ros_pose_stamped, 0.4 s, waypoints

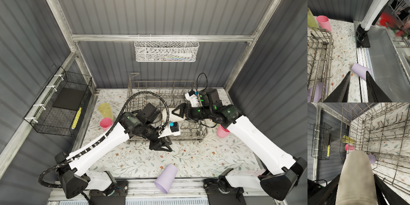R 277 -60 304, 36 71 -61, 13 -68 -72, 69. L 122 -5 278, -26 -73 -63, -96 12 26, 34. Camera -118 68 884, 63 -1 -77, -2 -100 0
right_pose: {position: {x: 0.2766, y: -0.0603, z: 0.3035}, orientation: {x: -0.896, y: 0.013, z: -0.197, w: 0.398}}
right_gripper: {position: 0.0693}
left_pose: {position: {x: 0.1220, y: -0.0051, z: 0.2778}, orientation: {x: 0.638, y: -0.640, z: 0.181, w: 0.387}}
left_gripper: {position: 0.0338}

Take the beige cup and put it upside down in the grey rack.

right_pose: {position: {x: 0.2882, y: -0.0535, z: 0.2362}, orientation: {x: -0.992, y: 0.013, z: -0.070, w: 0.101}}
right_gripper: {position: 0.0288}
left_pose: {position: {x: 0.0789, y: -0.0481, z: 0.1898}, orientation: {x: 0.619, y: -0.769, z: 0.102, w: 0.128}}
left_gripper: {position: 0.0336}
